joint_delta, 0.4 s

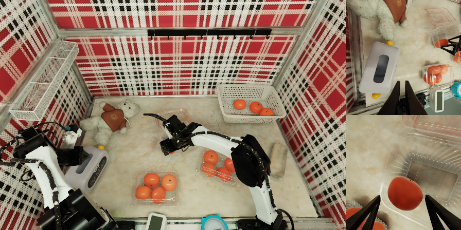R joints 45 123 95 -38 -1 16, 354 62 67, 27 31 -91, 51 -85 -14, 90. L joints 43 74 71 -77 30 40, 230 401 210, 44 -27 -86, -6 -96 27, 12. Camera -120 55 890, 64 0 -77, -1 -100 0

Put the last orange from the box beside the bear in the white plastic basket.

R494531493524507500501 L500500500500500500499
